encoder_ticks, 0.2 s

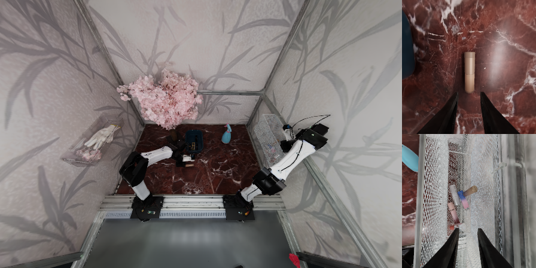R joints -53 93 119 -87 -15 -54, 237 -552 342, 48 -23 -85, 0 -97 26, 34. L joints -34 100 63 -42 12 48, 261 82 49, 3 -26 -96, -100 -10 -1, 38. Camera -131 -36 899, 64 -2 -77, -1 -100 2
1444,3104,3398,1056,1880,1437,34,1656,3188,2768,1566,2179,2599,38

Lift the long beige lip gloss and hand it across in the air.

1444,3104,3398,1057,1880,1437,34,1649,3219,2756,1602,2178,2596,38
